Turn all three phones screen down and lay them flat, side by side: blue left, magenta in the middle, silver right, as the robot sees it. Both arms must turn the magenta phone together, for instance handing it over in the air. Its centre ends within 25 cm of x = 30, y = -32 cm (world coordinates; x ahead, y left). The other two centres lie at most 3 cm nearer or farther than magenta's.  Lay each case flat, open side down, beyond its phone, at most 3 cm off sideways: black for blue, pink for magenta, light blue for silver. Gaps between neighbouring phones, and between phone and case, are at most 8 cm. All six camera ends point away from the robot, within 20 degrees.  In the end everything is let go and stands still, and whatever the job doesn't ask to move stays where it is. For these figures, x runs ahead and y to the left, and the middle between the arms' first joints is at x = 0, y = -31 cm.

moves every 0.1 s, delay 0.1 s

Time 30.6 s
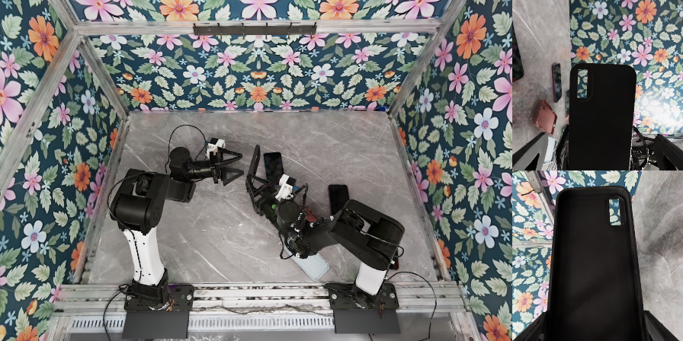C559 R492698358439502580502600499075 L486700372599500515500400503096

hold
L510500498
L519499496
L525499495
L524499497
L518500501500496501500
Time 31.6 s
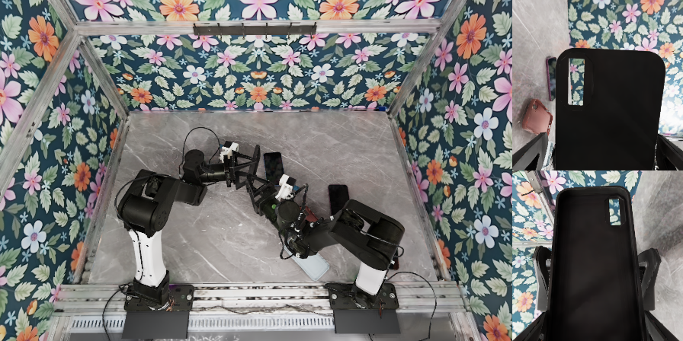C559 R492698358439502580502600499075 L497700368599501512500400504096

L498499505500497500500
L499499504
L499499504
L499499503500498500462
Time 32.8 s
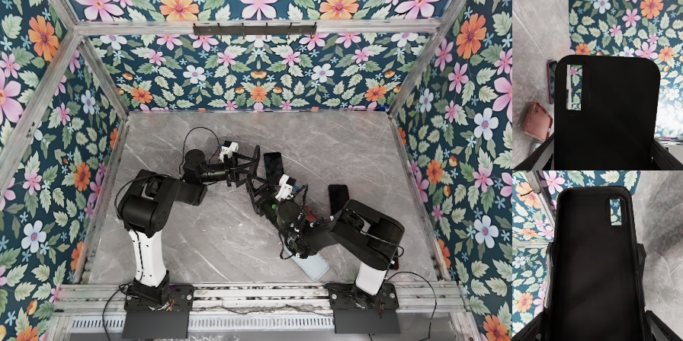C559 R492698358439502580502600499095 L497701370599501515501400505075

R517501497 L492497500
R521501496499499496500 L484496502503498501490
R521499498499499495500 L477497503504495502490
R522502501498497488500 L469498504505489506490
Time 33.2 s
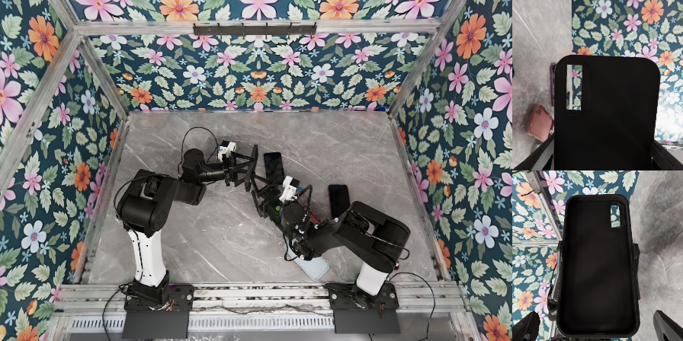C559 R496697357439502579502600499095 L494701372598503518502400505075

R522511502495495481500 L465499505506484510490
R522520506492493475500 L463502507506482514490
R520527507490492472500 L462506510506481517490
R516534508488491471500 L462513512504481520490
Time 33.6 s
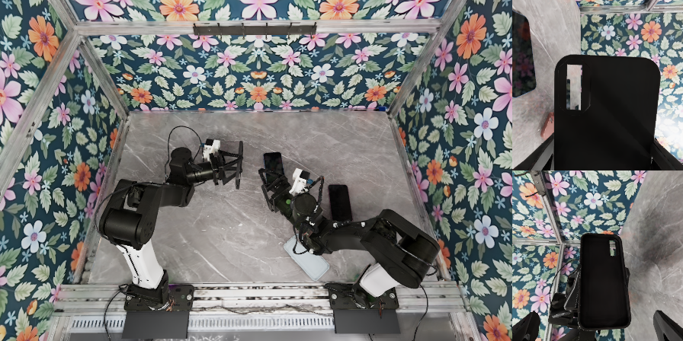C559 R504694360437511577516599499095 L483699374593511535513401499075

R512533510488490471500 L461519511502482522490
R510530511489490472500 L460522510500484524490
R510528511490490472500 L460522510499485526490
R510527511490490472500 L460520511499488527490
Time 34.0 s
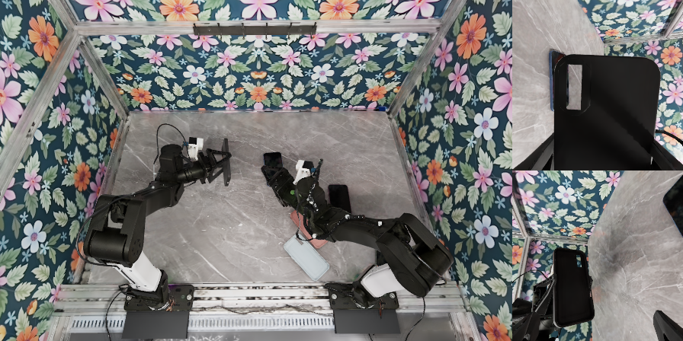C559 R507700365437532571539592494095 L471703377580531551535406503075

R510528511489490473500 L461515513500490527490
R510531512489490472500 L461514513500492528490
R510537511487491472500 L461515511499494528490
R511539509487491471500 L461517510498496529490
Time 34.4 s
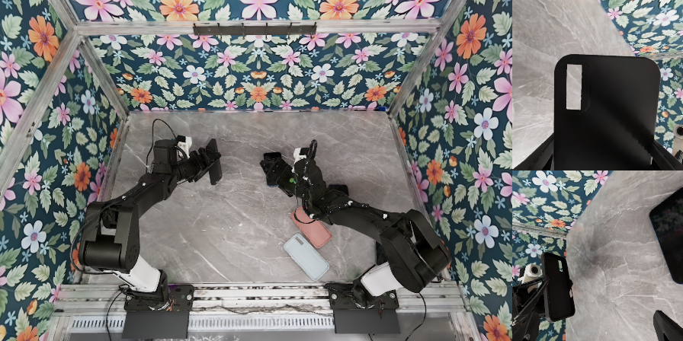C559 R508702372441548565559580494095 L459708381563552558559420509075

R511537509487492472500 L461517510497497529490
R512535509488492472500 L462521510495499529490
R513534509488492472500 L463527509493500529490
R514535508488493472500 L463534508490501528490
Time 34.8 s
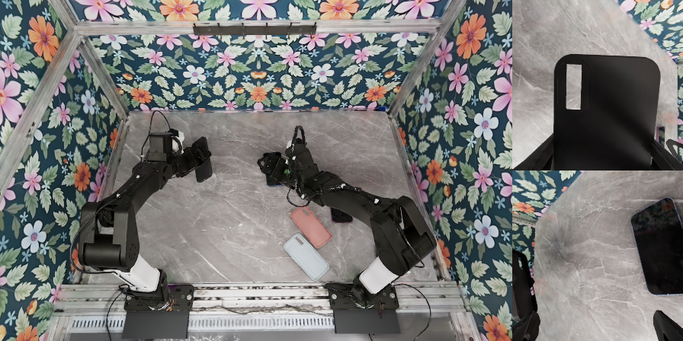C559 R507708377448565556576565496095 L448710385544569558579440511075

R516535508488493471500 L463537507489502528490
R517536508488494471500 L465537507488504527490
R518536507488494471500 L467537507488505527490
R519536505488495471500 L470539505487506526490
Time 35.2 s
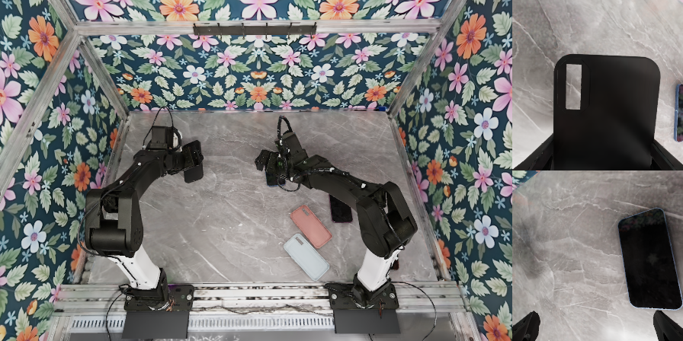C559 R507713383460578549589546499095 L438719387525584548593465513075

R519536503487495471500 L472540503487507525490
R518530497489496477500 L480531501489505518490
R519528495489497479500 L486528500490505516490
R519527492490497480500 L489526500491505514490
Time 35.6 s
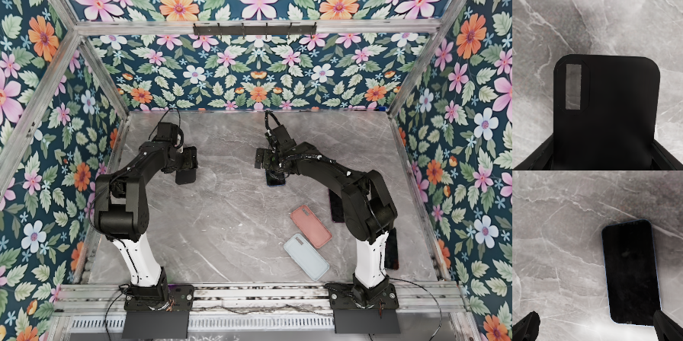C559 R509719387474586543596528502095 L431728388509592538599487510075

R515525495491497481500 L491526501491505513490
R514524493491498483500 L494525500492504510490
R513523490491498484500 L496522499494502506490
R512521489491498485500 L497519499496500503490
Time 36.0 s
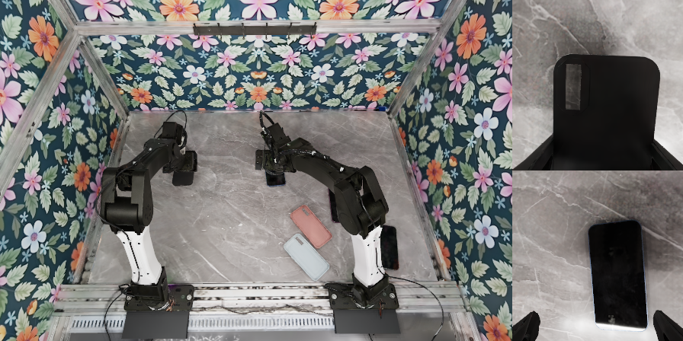C559 R510723389483590540598517504095 L429733388500595531600498505075

R511520490492499486500 L498518500
R511520490492499486500 L499519501
R512520489492499486500 L500520501
R512520489492499486500 L500521501
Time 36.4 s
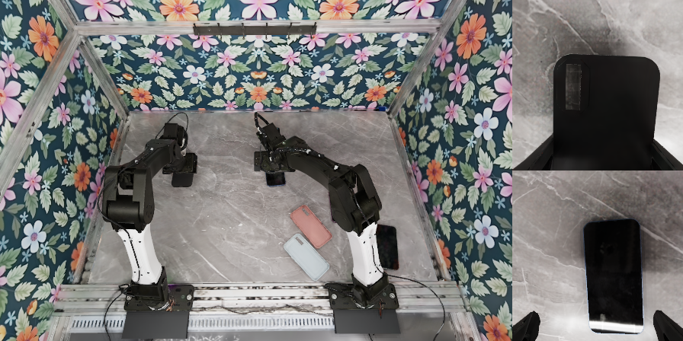C559 R510726389489592539599509506095 L428735388499595530600500504075

R512518489492499488500 L500519501
R512516489493500490500 L500518499
R512513488493500491500 L500517498
R511512489494501492500 L500516497
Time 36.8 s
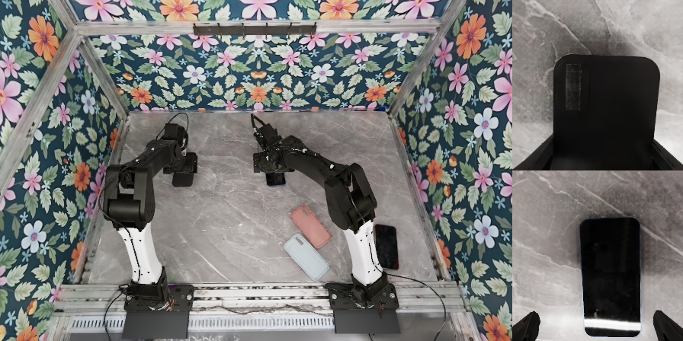C559 R510727389492593537600505508095 L428736390499595531600500504075

R510512489494501493500 L500516496
R510512489494501493500 L500516496
R509511490494501494500 L500514496
R507508492496501496500 L500508498
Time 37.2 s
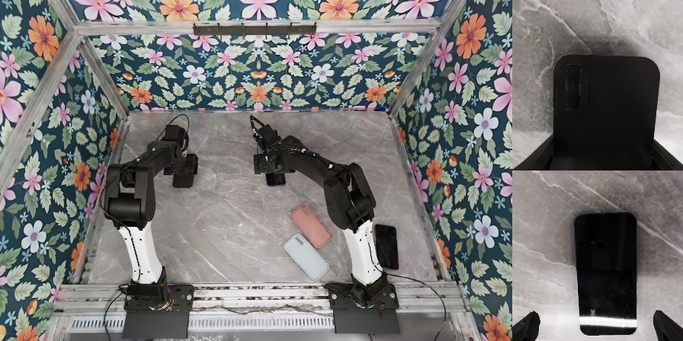C559 R512729387496594534600501508095 L428739388499596529600500504075

R504504495498501498500 L501502500
R502501497
hold
hold
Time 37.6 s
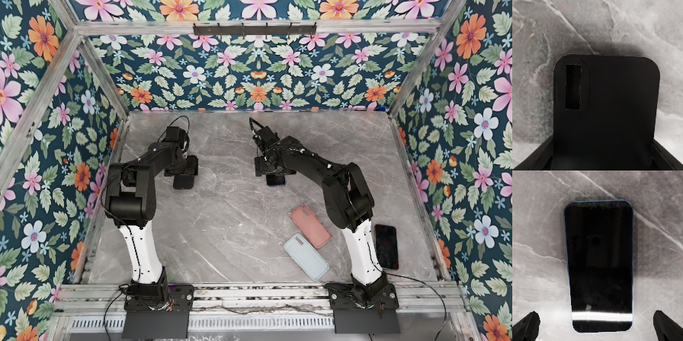C559 R513730386499594533600499508095 L428740389499596529600500505075

hold
R502510502499499500500 L500500499500500500514
R504519505 L500500499500500500507
R504526506500498500500 L500498500500500500518
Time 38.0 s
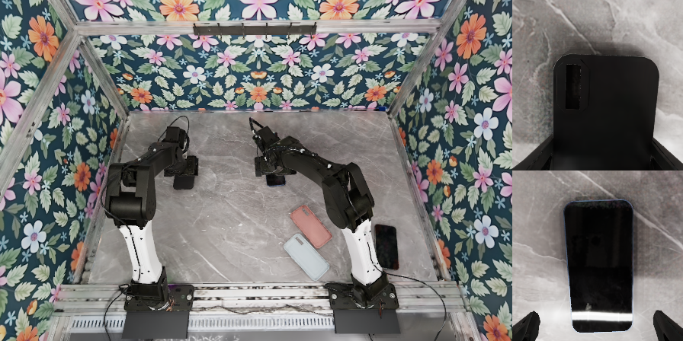C559 R513731386499594533600499508095 L428740388499596529600500505084

R504531506 L500496500500500500510
R502527505 L500489501500500500508
R501521507 L500483501
R501515508 L500470501
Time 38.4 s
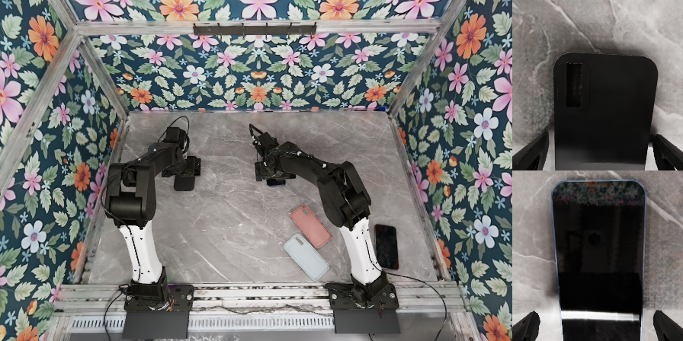C559 R513738386499595532600498509095 L428740388499596528600500505094

R501514507 L500458502
R502512506 L503453503504500498500
R503510505 L505452502506499496500
R503508504 L509457500508497492500
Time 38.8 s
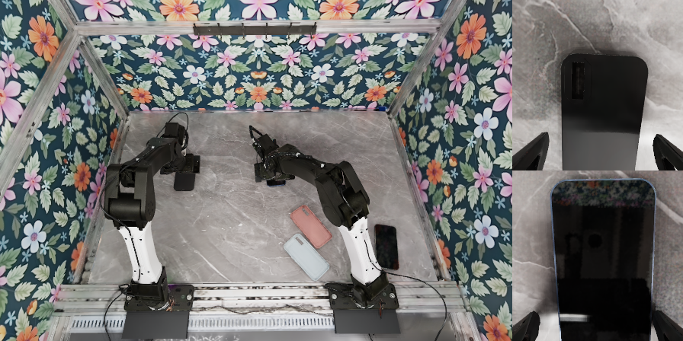C559 R512740387498594533600499509095 L428733388499596528600500506094

R504507503 L514462500510495487500
R504507503 L519466498511494484500
R504507502 L522470497511494482500
R503506500498499500461 L525471500512494480500
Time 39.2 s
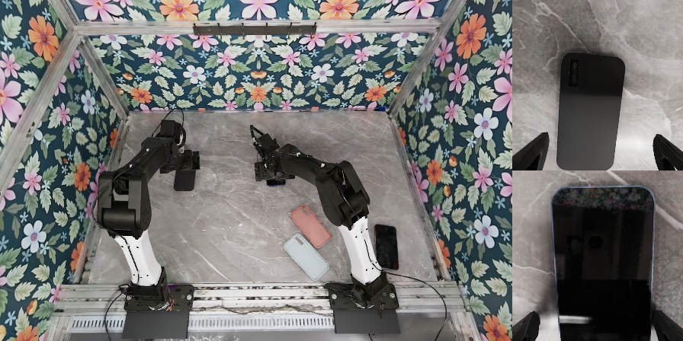C559 R513740388497594534600499509095 L432727386507594534599488512094

R502506498498499499461 L526471503514494479500
R503504497498499499479 L527471503514495479500
R503503496498500499485 L527470504514496478500
R503497496498500499485 L528469506514497478500
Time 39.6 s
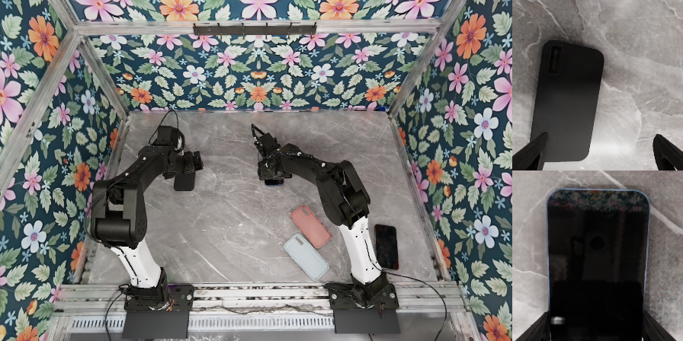C559 R513740389496594534599500510072 L437724384520589542594471518094

R502491496498500499485 L529469506514497477500
R502483494498501503490 L530469505514498477500
R501474494498501508490 L531468505514499477500
R498466492499502516490 L532467505513500476500
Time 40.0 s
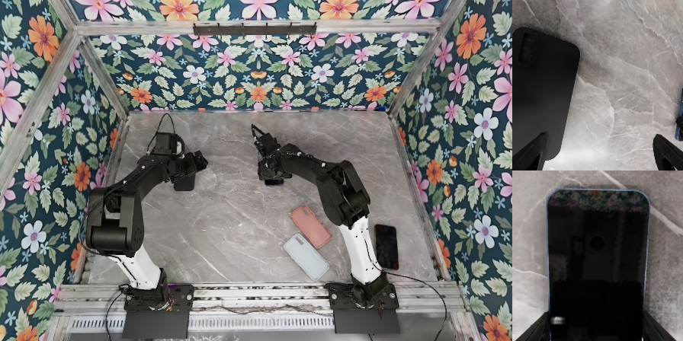C559 R513740389496594534599501510072 L444722382533580549585452521094

R497459490500503522490 L532466506513501476500
R492453489502504527490 L531466505513502476500
R485447493505505531490 L531465504513503476500
R478442497508506533490 L531464503513504476500
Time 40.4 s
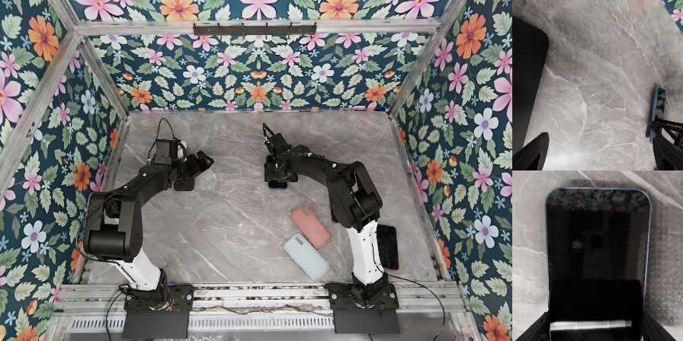C559 R516738382483595528598517506072 L451721382547570554574435520094

R474437501510506535490 L532463503513505475500
R471434504512506536490 L532463502512507475500
R470432504513506537490 L532462502512508475500
R469432503513506537490 L531462501511509476500
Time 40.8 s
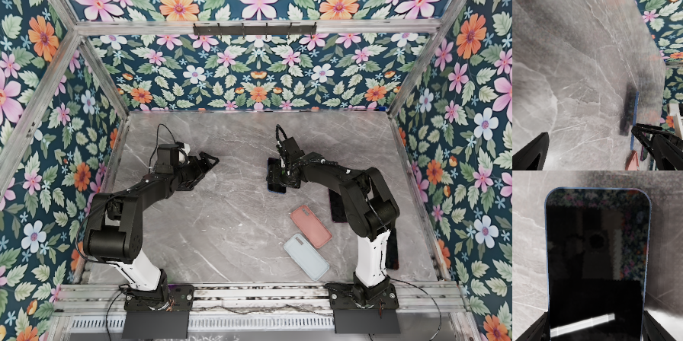C559 R514732377463588529592540498072 L458718381560556557558420516094

R469432502513505538490 L531465499510510476500
R468432502514505538490 L531469498508511477500
R468431502514505539490 L531473497507512478500
R467430502515505539490 L530475495506514478500
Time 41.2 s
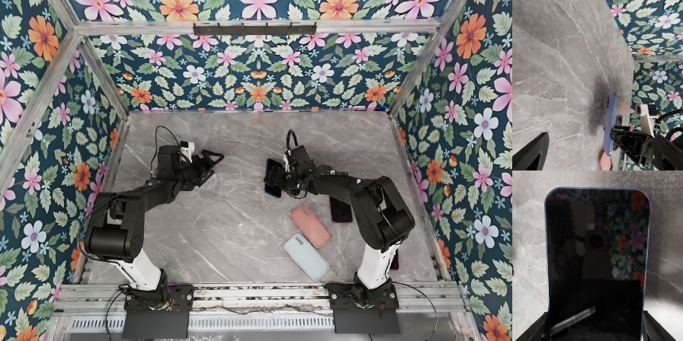C559 R511728371445576533579561491072 L466713381573540555541410511094

R471432508515503531490 L523477496506512484500
R470430507516503532490 L522476495506512484500
R474432510516501526490 L516478496507510489500
R473433503516501529490 L520479494506512487500
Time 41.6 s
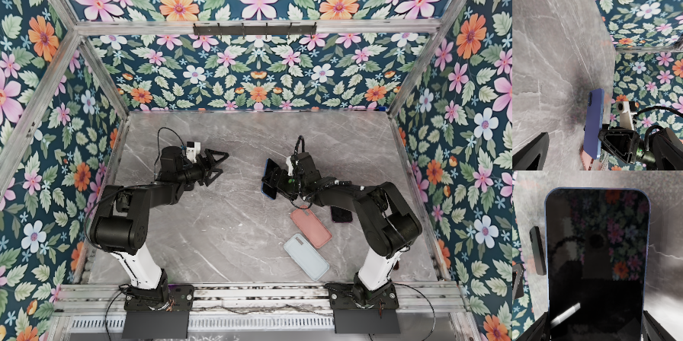C559 R508725370434564539564575486072 L471710380582528550528404508094

R470431498516501532490 L522480492505514486500
R467429494516502536490 L525479491504517485500
R470429499516501530490 L520480492505514488500
R474429507517500524490 L513478495506510492500
